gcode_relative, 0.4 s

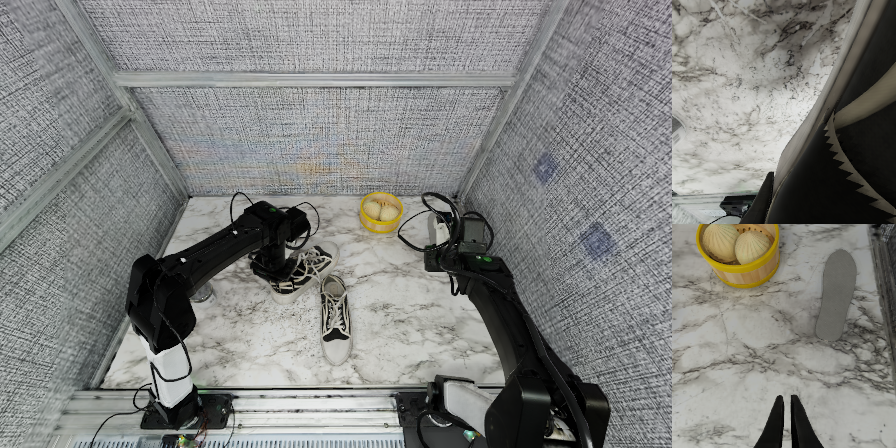R 343 -330 177, 64 1 -77, 0 -100 -1, 4. L 285 115 134, -7 15 -99, -34 -93 -12, 10. Camera -59 -53 800, 64 -1 -77, -1 -100 0

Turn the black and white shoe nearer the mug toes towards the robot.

T1 G91 G1 X0.0 Y0.0 Z0.0 A0.0 B0.0 C0.0 S3.3
T2 G91 G1 X-1.2 Y-5.9 Z1.2 A-0.2 B-0.2 C-16.3 S0.0
